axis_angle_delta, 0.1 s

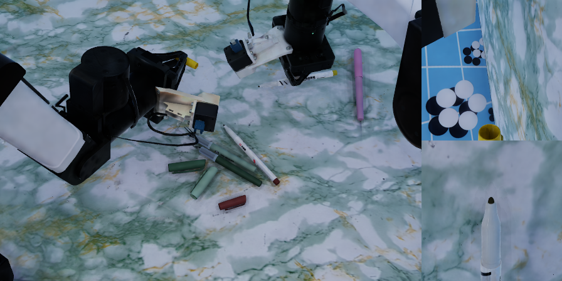R 397 -80 49, -5 -2 -100, 95 31 -6, 9. L 377 104 91, 85 -45 -28, -24 14 -96, 13. Camera -109 9 707, 49 5 -87, 10 -100 0

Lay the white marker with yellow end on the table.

right position: -2.8 1.0 2.2; rotation: 0.13 0.17 -0.98 14.9; gripper: 0.0
left position: 0.0 0.0 0.0; rotation: -0.51 -0.86 0.04 0.1; gripper: 0.0
